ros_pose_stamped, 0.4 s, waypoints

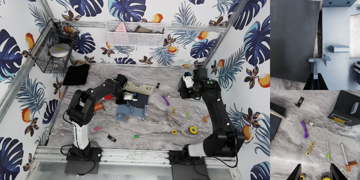R 330 -291 219, 42 8 -91, 18 -98 0, 49. L 342 78 67, 5 -34 -94, -100 6 -7, 6. Camera -144 17 936, 56 0 -83, 3 -100 2
right_pose: {position: {x: 0.3300, y: -0.2907, z: 0.2189}, orientation: {x: -0.972, y: -0.086, z: -0.217, w: 0.021}}
right_gripper: {position: 0.0485}
left_pose: {position: {x: 0.3417, y: 0.0777, z: 0.0666}, orientation: {x: 0.670, y: -0.722, z: 0.143, w: 0.101}}
left_gripper: {position: 0.0061}

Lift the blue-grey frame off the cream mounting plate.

right_pose: {position: {x: 0.3298, y: -0.2906, z: 0.2194}, orientation: {x: -0.972, y: -0.086, z: -0.217, w: 0.021}}
right_gripper: {position: 0.0498}
left_pose: {position: {x: 0.3268, y: 0.0789, z: 0.0518}, orientation: {x: 0.660, y: -0.728, z: 0.129, w: 0.136}}
left_gripper: {position: 0.0000}
